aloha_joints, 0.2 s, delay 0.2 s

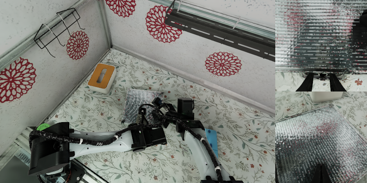R joints 28 131 95 -19 -40 -41, 425 55 76, 9 78 -61, 99 -11 1, 0. L joints -46 112 73 -42 -28 -68, 318 79 54, 46 21 -86, 39 -92 -2, 30. Camera 154 -3 764, 42 24 -87, 49 -87 -1
[-0.803, 1.953, 1.277, -0.736, -0.491, -1.188, 0.32, 0.492, 2.279, 1.652, -0.336, -0.706, -0.718, 0.00]

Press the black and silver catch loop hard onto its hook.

[-0.777, 1.970, 1.302, -0.755, -0.411, -1.155, 0.33, 0.497, 2.294, 1.657, -0.382, -0.671, -0.717, 0.00]
